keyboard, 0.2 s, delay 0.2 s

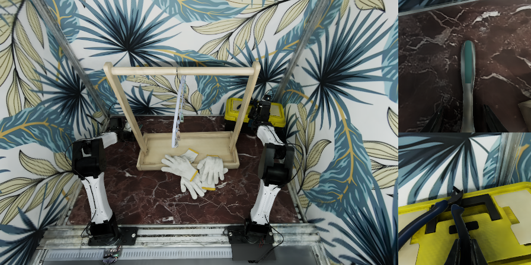R 351 683 712, 23 39 89, 94 13 -31, 13. L -409 868 664, 14 76 64, 97 1 -22, 46. Camera 888, 1 78 62, 100 -2 0

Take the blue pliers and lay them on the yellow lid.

R> a1 f1 z34 L> r1 w1 x46
